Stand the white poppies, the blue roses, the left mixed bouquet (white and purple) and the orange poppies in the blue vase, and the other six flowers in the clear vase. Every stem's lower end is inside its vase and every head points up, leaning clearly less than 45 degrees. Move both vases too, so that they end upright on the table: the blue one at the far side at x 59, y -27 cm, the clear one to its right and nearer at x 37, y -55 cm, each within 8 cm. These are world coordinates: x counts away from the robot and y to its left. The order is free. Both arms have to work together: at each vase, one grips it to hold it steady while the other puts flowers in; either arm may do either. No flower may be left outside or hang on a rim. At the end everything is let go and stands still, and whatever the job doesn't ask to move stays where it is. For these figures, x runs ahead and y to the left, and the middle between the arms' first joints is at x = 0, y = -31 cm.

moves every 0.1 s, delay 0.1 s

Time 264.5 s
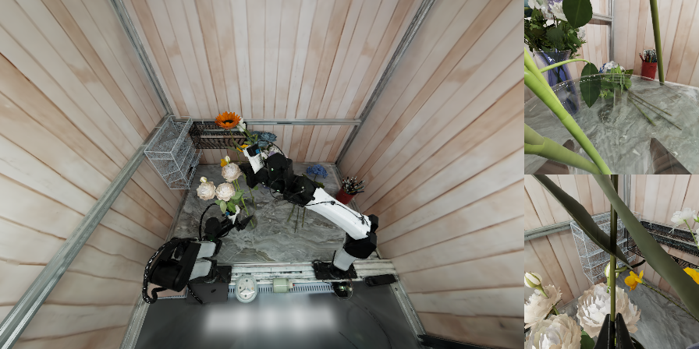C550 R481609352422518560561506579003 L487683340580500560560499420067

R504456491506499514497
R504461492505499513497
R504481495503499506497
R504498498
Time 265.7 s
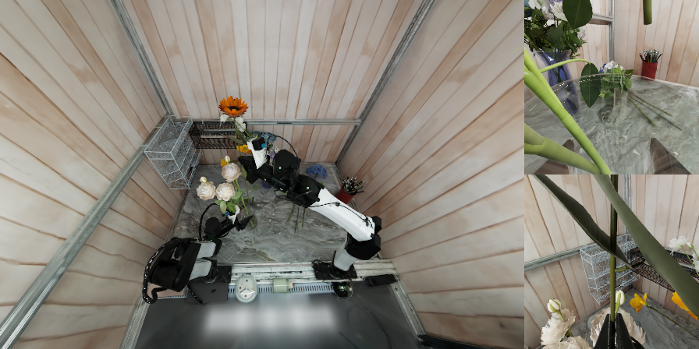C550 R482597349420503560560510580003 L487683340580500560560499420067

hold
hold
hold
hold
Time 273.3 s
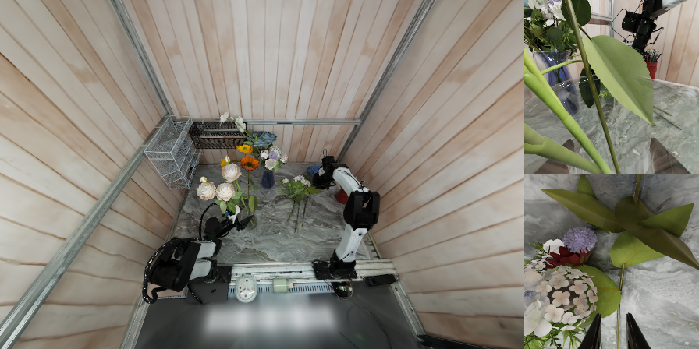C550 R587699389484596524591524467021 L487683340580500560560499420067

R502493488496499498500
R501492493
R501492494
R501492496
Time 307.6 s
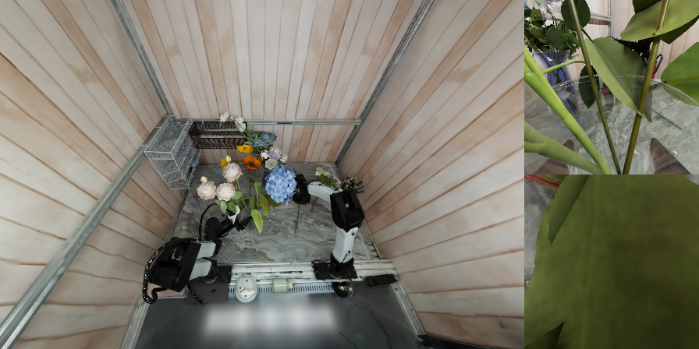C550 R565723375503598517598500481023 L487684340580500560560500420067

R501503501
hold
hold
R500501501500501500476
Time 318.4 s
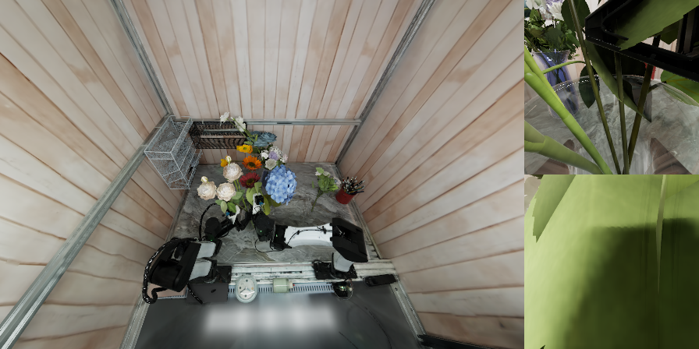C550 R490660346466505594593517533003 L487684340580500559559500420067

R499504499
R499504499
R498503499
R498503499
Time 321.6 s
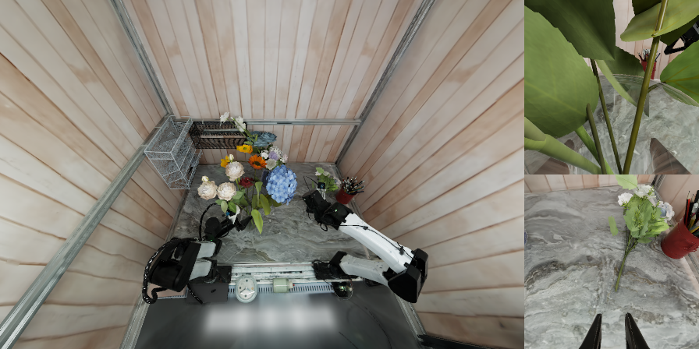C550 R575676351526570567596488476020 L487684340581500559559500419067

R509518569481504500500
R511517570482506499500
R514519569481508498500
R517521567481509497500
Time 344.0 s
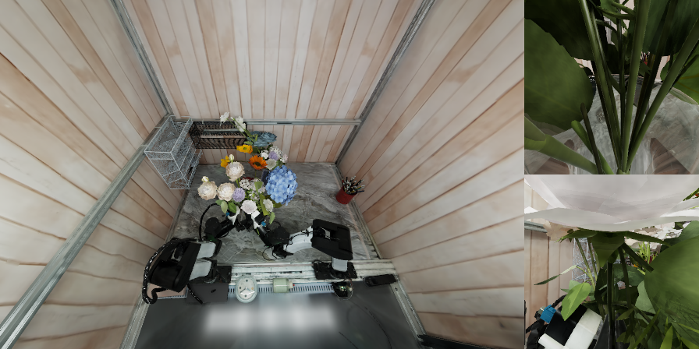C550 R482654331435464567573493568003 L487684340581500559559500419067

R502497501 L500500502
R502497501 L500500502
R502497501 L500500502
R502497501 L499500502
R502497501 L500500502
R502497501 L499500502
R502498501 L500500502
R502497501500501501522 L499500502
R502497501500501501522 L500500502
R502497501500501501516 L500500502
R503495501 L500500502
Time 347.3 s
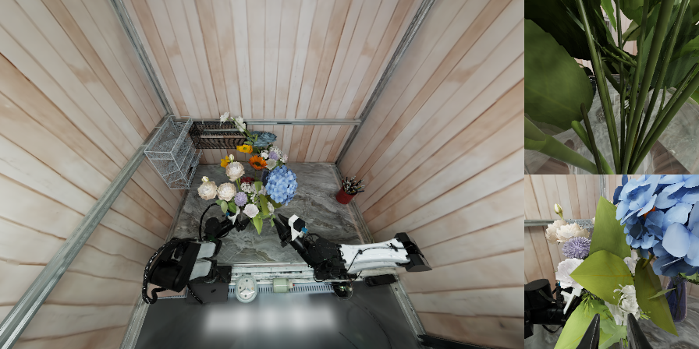C550 R520644314437493577577505563023 L487684340581500559559500419067

R576551519482521479500 L500500502
R578545520483522481500 L500500502
R580537521484523484500 L499500502
R583532520484524487500 L499500502
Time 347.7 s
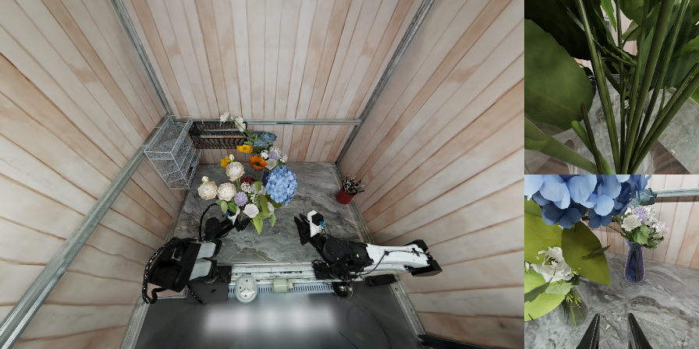C550 R544653320453514587588506546023 L487684340581500559559500419067

R583533518483525487500 L499500502
R584532515481526489500
R581531511479526492500 L500500502
R575531505477526495500 L500500502
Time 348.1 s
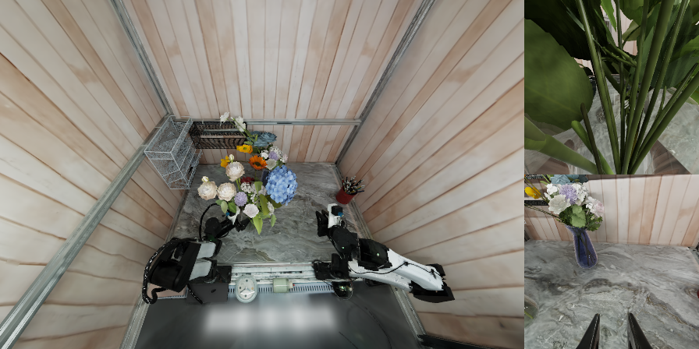C550 R572659328485529595599505514023 L487684340581500559559500419067

R566531501476525498500 L500500502
R554529498476522500500 L500500502
R547527499477521503500 L499500502
R543526501477520504500 L499500502
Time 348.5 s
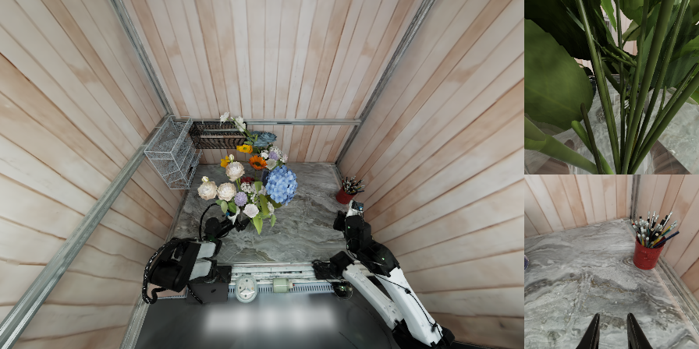C550 R600666330525546585595505470023 L487684340581500559559500419067

R543525504477521505500 L500500502
R525517503484511504500
R507508503491502503500 L500500502
R494501502497496502500 L499500502
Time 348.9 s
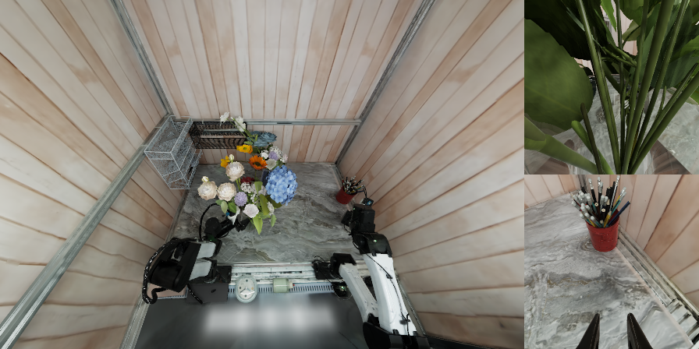C550 R615673330542563565584499446023 L487684340581500559559500419067

R495498500499497501500 L499500502
R497498500499498501500 L499500502
R497498500 L500500502
R498499500 L500500502
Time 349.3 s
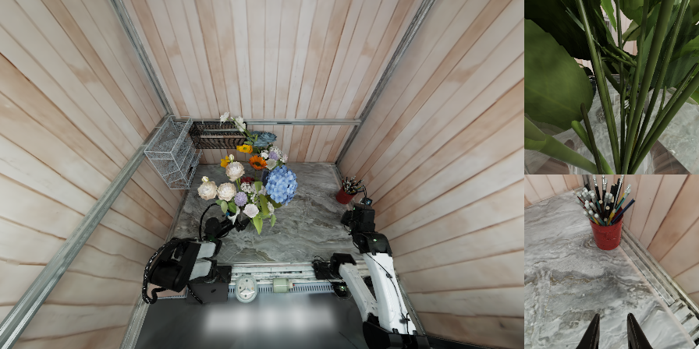C550 R614673330540564566585500448023 L487684340581500559559500419067

L500500502
R499502499 L499500502
R500502500 L499500502
L500500502
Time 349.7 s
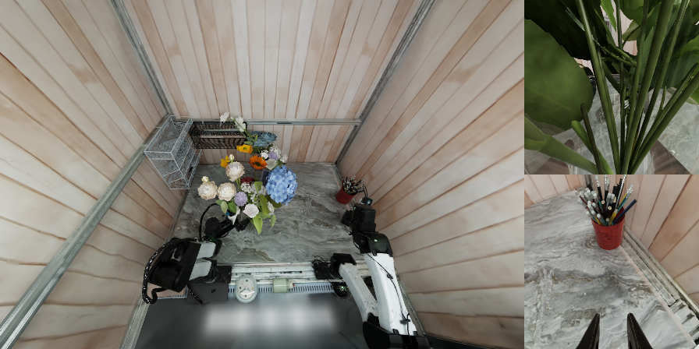C550 R614673330539564566586500448023 L487684340581500559559500419067

hold
L500500502
L499500502
L499500502
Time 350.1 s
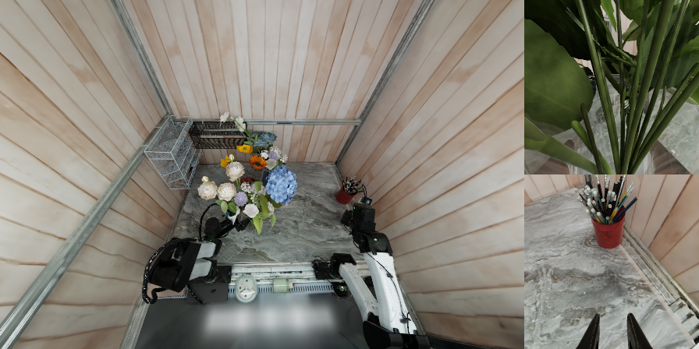C550 R614673330539565565586500449023 L487684340581500559559500419067

L499490502
L500480502
L500471502
L501463504
L501464506504500498490
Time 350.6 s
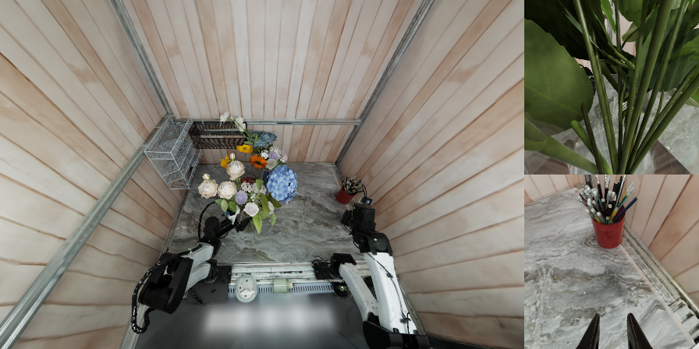C550 R614673330539565565586500449023 L487683338581506559559495419067

L501465507508500497490
L501465507511500497490
L502465506513500496490
L502465506513500496490
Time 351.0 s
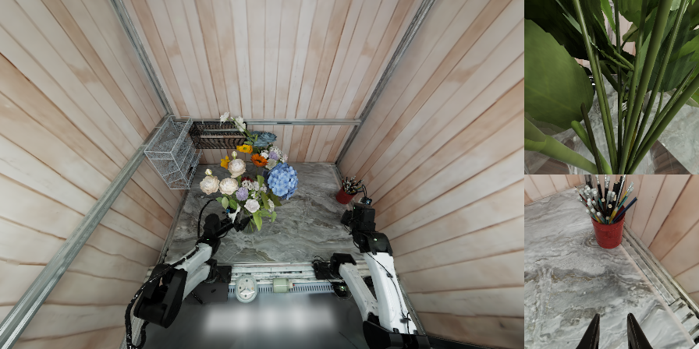C550 R614673330539565565586500449023 L487683339580510559559492420067

L501465505513500496490
L501466506513500496490
L501466505514500496490
L501467504514500496490
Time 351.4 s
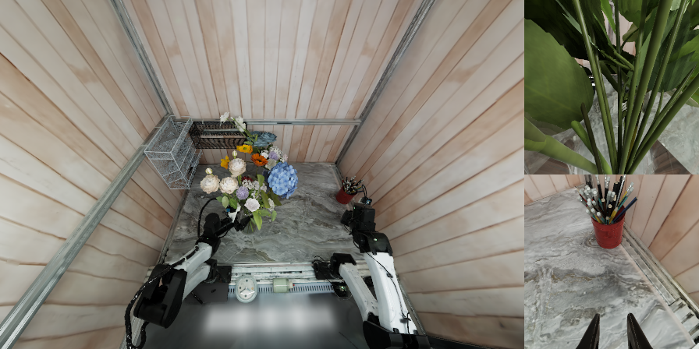C550 R614673330539565565586500449023 L487683339580511558559490420067

L501467504515501496490
L501467503515501497490
L501468503515501497490
L501468503516501497490
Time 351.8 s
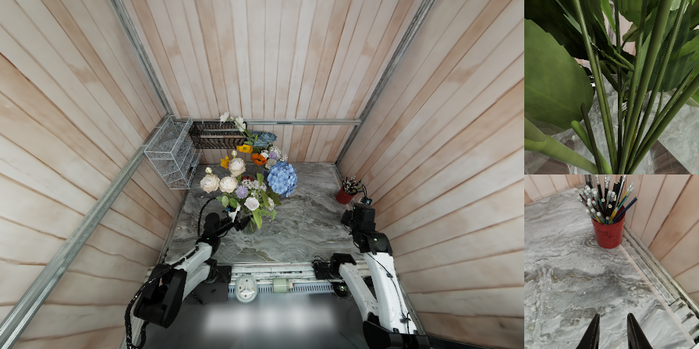C550 R614673330539565565586500449023 L487683339580511558560489420067

L501469502516501497490
L501471502515501497490
L501473501514500498490
L500477501512500498490
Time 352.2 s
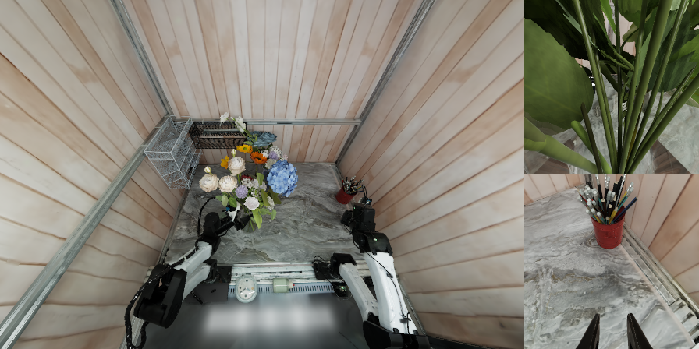C550 R614673330539565565586500449023 L487680340581508558559491420067

L500482500510500498490
L500486500508500499490
L500491500506499499490
L499495500503499500490
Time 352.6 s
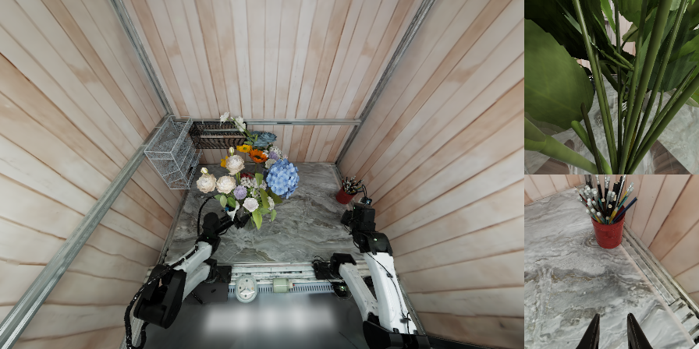C550 R614673330539565565586500449023 L487676340581503558558496419067

hold
hold
L499503501
L514503504
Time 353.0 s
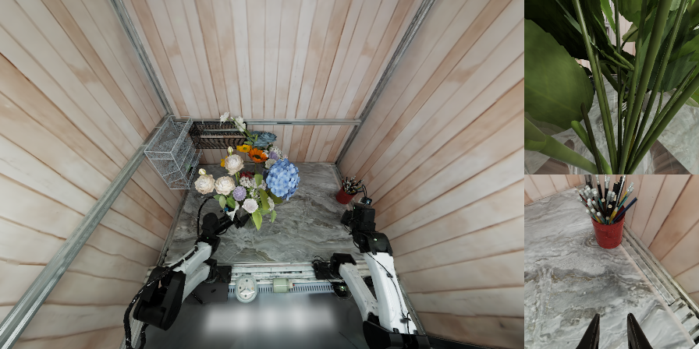C550 R614673330539565565586500449023 L487674340581500558558499419067

L529502506
L534501507
L536498509
L534494512502495499490
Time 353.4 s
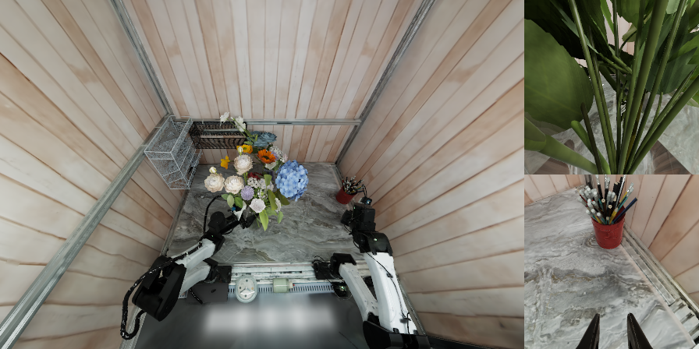C550 R614673330539565566586500449023 L497675339584503555555497416067

L530491515503494499490
L533488514504494498490
L535486513504495498490
L532486512504495497490
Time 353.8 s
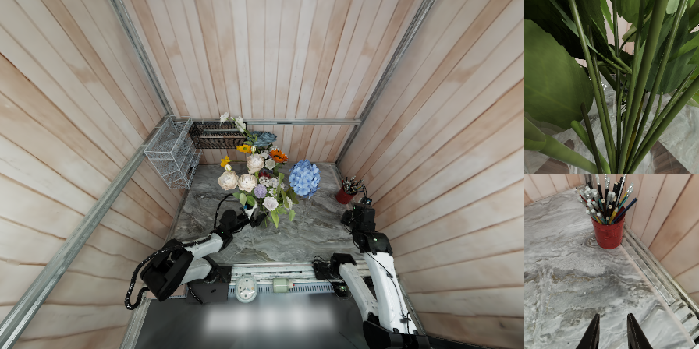C550 R614673330539565566586500449023 L508676342583506556556497417067

L534486513504496497490
L535486513504496497490
L533487513504496497490
L535487512504497496490
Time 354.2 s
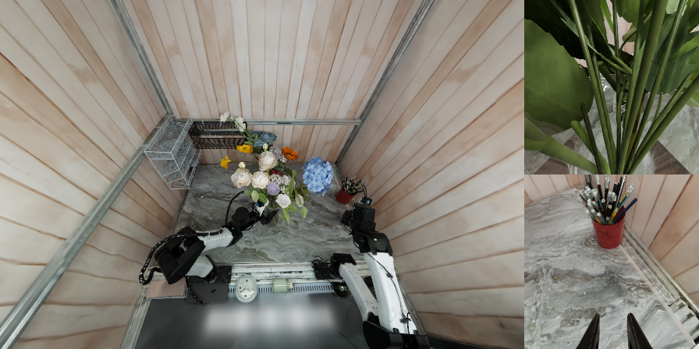C550 R614673330539565566586500449023 L520675344582507556556498417067

L536488513504497496490
L534488513503497496490
L535488514503498496490
L536488514503498496490
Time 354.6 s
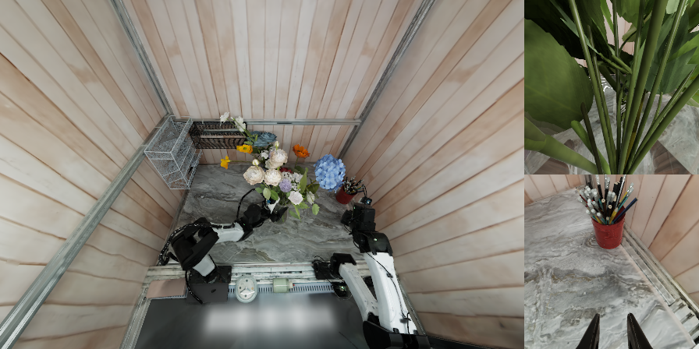C550 R614673330539565566586500449023 L532675348582506557557499418067

L533490514502498497490
L535492514502499497490
L536495515
L534498515
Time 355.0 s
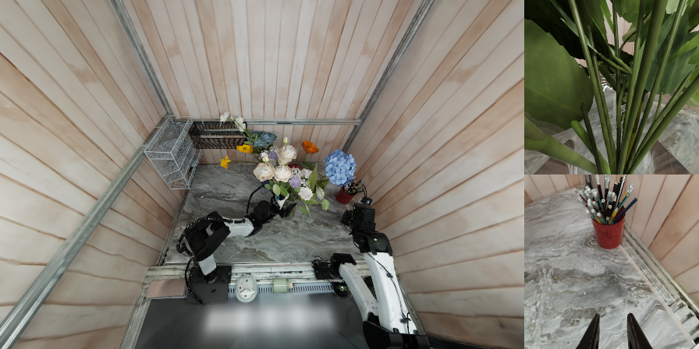C550 R614673330539565566586500449023 L544672353582503557557499418067

L535500514
L537501514
L534501513
L536501513499500501490
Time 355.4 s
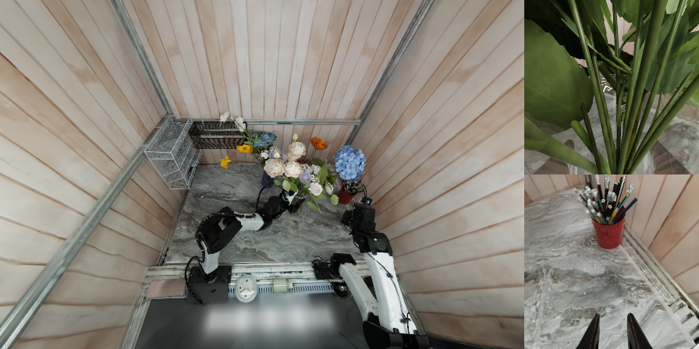C550 R614673330539565566586500449023 L555672359582501557557499418067

L537502513
L535502513
L535506512499501500490
L533511511
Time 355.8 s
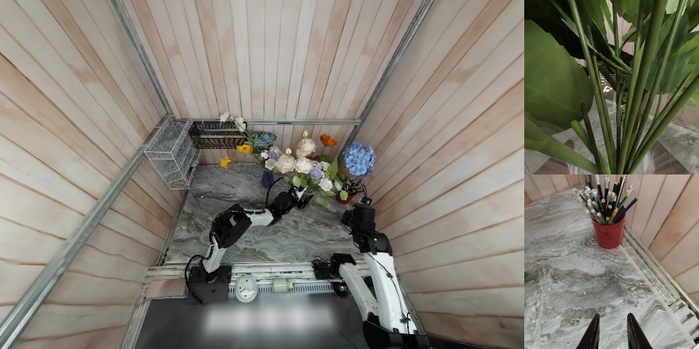C550 R614673330539565566586500449023 L567672364582502557557499418067

L532512510
L521509504
L512511499
L506511497
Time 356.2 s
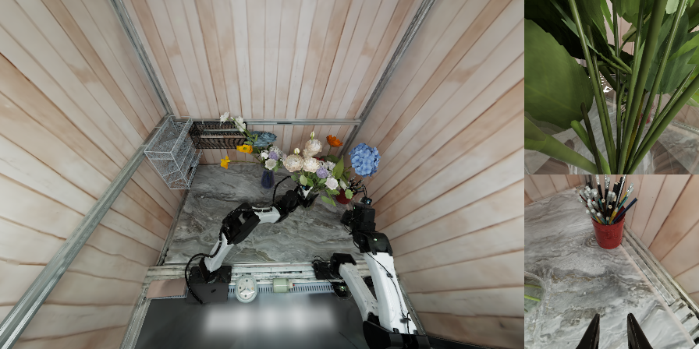C550 R614673330539565566586500449023 L575677368583503556556499417067

L505510498
L504508498
L504503498502500497490
L503498497503500496490
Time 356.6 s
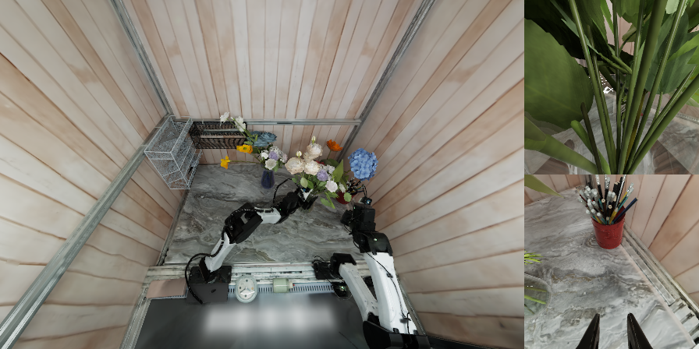C550 R614673330539565566586500449023 L576683368583507556556499417067

L503500497502500496490
L503502497502500496490
L503505497502500497490
L503505497
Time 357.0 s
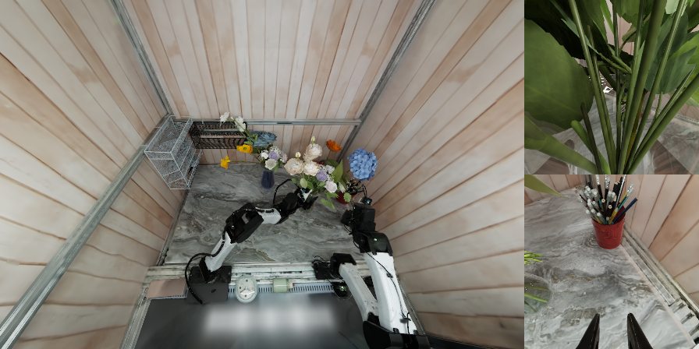C550 R614673330539565566586500449023 L576683368583504556556499417067

L502505497
L502505496
L502505496
L502505496
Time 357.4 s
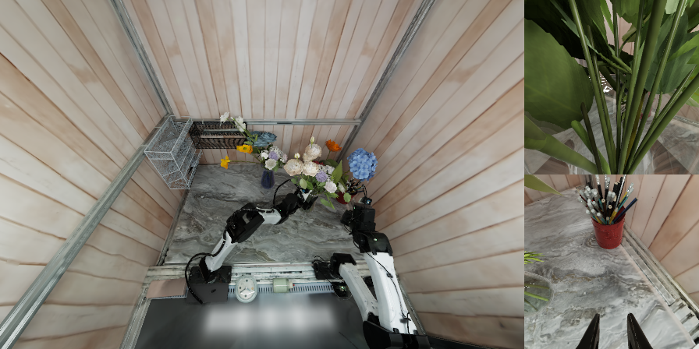C550 R614673331539565566586500449023 L576684368583503556556499417067

L502505496
L502505496
L501504497
L500504498
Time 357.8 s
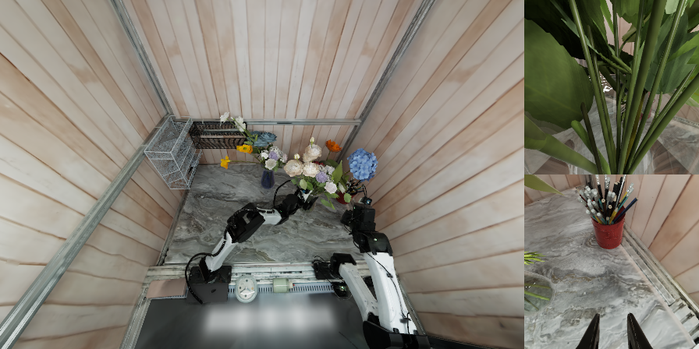C550 R614673331539565566586500449023 L576684368583502556556500417067

L500504499
L499504500
L499504500
L499504500499500501528
L499504500499500501528
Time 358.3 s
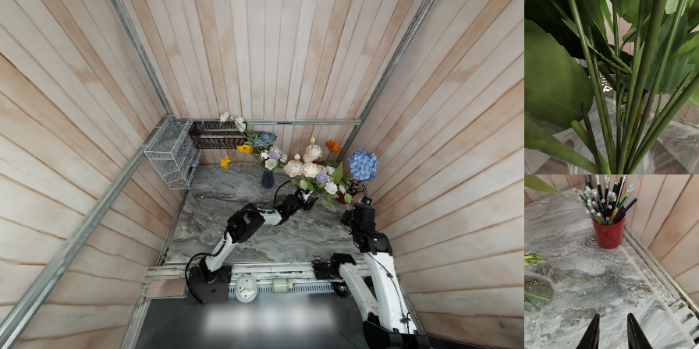C550 R614673331539565566586500449023 L577683368583501556556500417068

L499505499499500501524
L500526500493500509500
L500539501490500513500
L500539500490500513500
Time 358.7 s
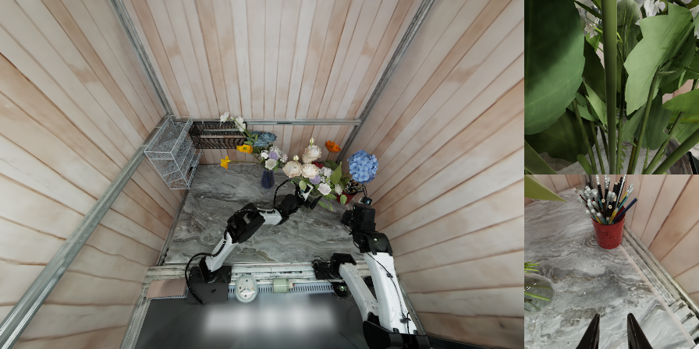C550 R614673331539565566586500449023 L577675367582488555556500417093

L500538500490500513500
L500537500491500513500
L500535500491500512500
L500531500493500510500
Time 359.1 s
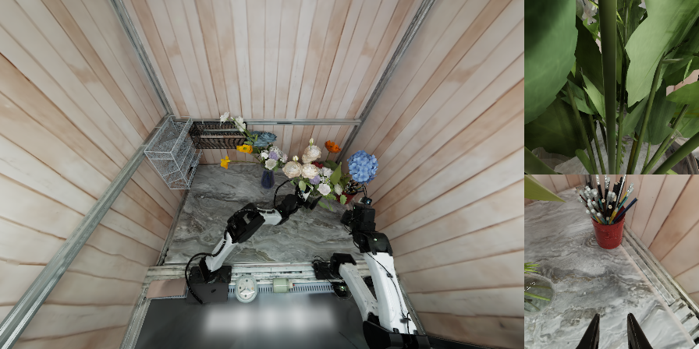C550 R614673331539565566586500449023 L577677367583492556556500417093

L500524500494500508500
L500517500496500506500
L500512500497500504500
L500507500
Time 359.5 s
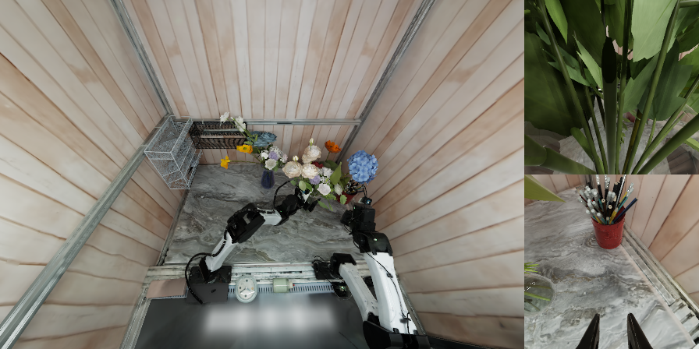C550 R614673331539565566586500449023 L577683367583500556556500417093

L500503500
hold
hold
hold
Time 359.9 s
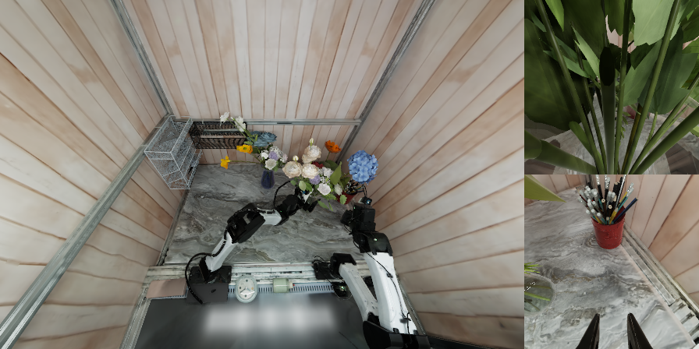C550 R614673331539565566586500449023 L577684367583502556556500417093

L488500492
L475500483
L470497480
L469484480503500495500
L469477480505500493500
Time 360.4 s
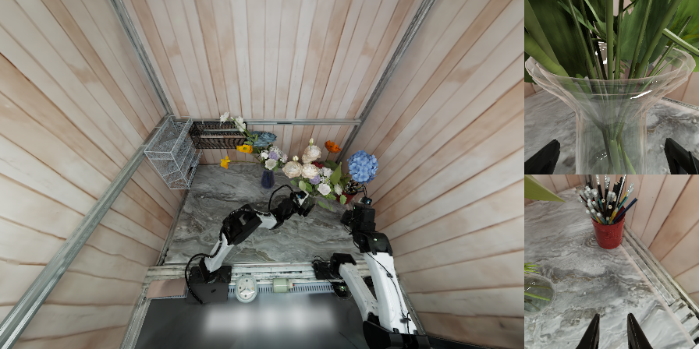C550 R614673331539565566586500449023 L568689362583509556556499417093

L470479480505500493500
L470480480504500494500
L469482479504500494500
L470483480504500494500
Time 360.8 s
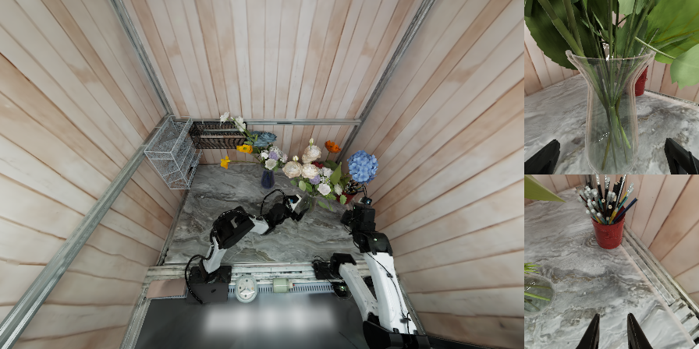C550 R614673331539565566586500449023 L558688354583508556556499417093

L470484480504500494500
L470484481504500494500
L472486482504500495500
L482485489504500495500
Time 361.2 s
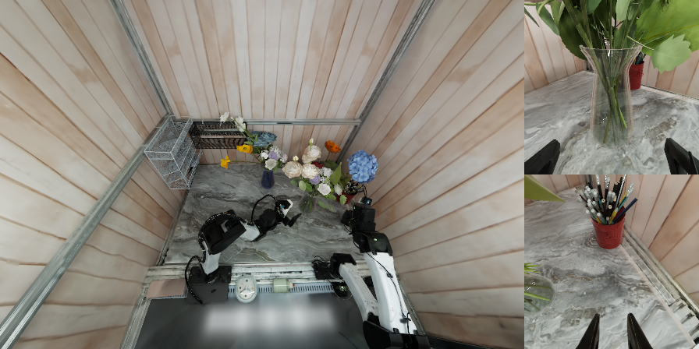C550 R614673331539565566586500449023 L547687347583507556556499417093

L486486492504500495500
L487488492503500495500
L485491491503500496500
L487490493503500496500
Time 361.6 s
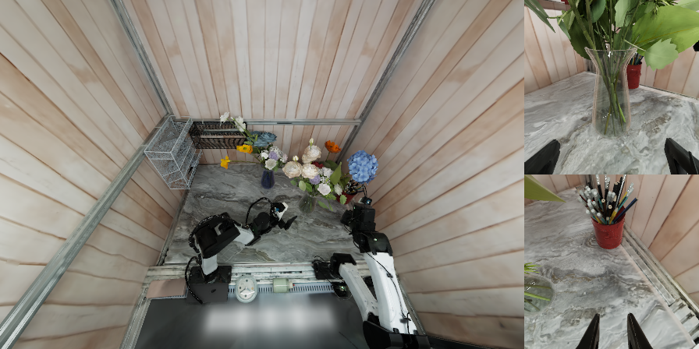C550 R614673331539565566586500449023 L541686343583506556556499417093

L490489495503500496500
L492490496503500496500
L493491497503500497500
L493492497503500497500
